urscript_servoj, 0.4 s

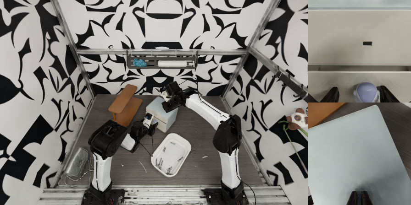R joints 33 121 116 -54 0 0, 450 -21 180, 44 27 -86, 53 -85 0, 3. L joints -29 114 38 63 8 2, 411 58 80, 78 -57 -24, -59 -81 0, 49. Camera -120 75 820, 69 -2 -72, -1 -100 2
servoj([0.5738, 2.1077, 2.0258, -0.9370, -0.0053, 0.0034]) # right
rq_move(245) # right
servoj([-0.5001, 1.9907, 0.6672, 1.1039, 0.1315, 0.0304]) # left
rq_move(111) # left

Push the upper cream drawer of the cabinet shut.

servoj([0.5797, 2.1320, 1.9901, -0.9219, -0.0035, 0.0100]) # right
rq_move(246) # right
servoj([-0.5128, 2.0409, 0.7344, 1.0740, 0.1314, 0.0249]) # left
